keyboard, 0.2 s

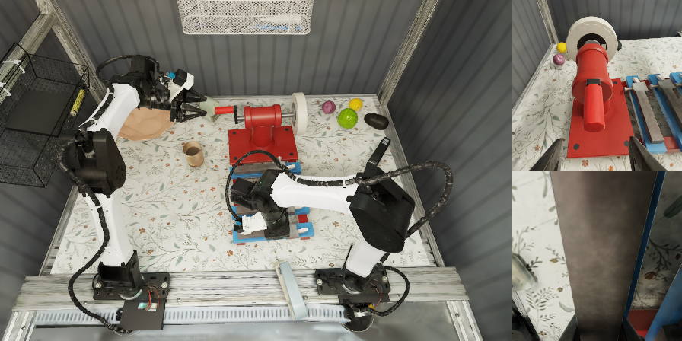R 62 800 313, 18 98 2, -7 0 100, 24. L -165 620 633, 94 32 10, 8 9 -99, 54. Camera 863, -1 84 54, 100 1 0

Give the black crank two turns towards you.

R> r1 j1 z25
